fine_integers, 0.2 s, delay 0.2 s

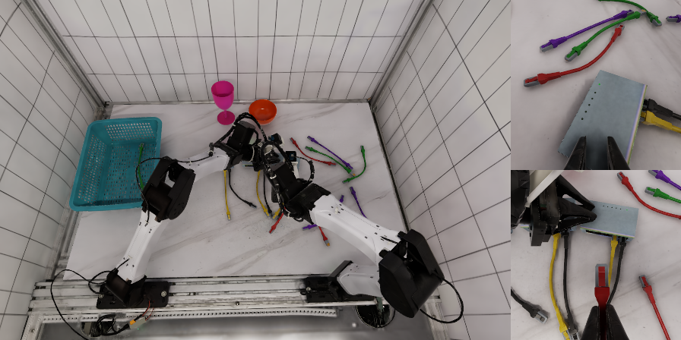R 297 -157 122, 62 -2 -78, -3 -100 0, 5. L 445 -141 37, 14 -83 -54, -99 -16 0, 16. Camera -81 -39 915, 48 -2 -88, -3 -100 1
29709,-15724,12192,29539,-385,10331,524,44539,-14144,3750,17703,-14971,9624,1588

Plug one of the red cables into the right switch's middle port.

31858,-13311,8172,28610,-3120,11210,0,44631,-14144,2346,17775,-14887,9603,1646
